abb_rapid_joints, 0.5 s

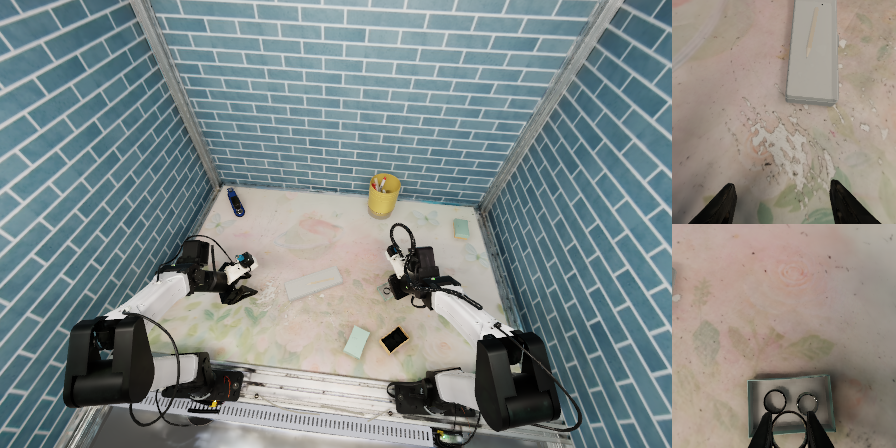R joints 11 75 38 -19 -10 -14, 307 -214 77, 51 27 -82, 48 -88 1, 22. L joints 7 73 38 -33 41 58, 260 227 89, 34 -61 -71, -86 -51 2, 60. Camera -122 -42 861, 64 2 -77, 5 -100 2
T_ROB_R: MoveAbsJ [10.7,75.1,38.4,-18.7,-9.7,-14.5], vmax, fine, tool0;
T_ROB_R: g_MoveTo 21.9;
T_ROB_L: MoveAbsJ [7.4,73.4,37.6,-33.3,40.6,58.0], vmax, fine, tool0;
T_ROB_L: g_MoveTo 60.2;

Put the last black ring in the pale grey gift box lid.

T_ROB_R: MoveAbsJ [10.2,77.4,37.1,-17.5,-10.3,-15.2], vmax, fine, tool0;
T_ROB_R: g_MoveTo 18.1;
T_ROB_L: g_MoveTo 59.7;
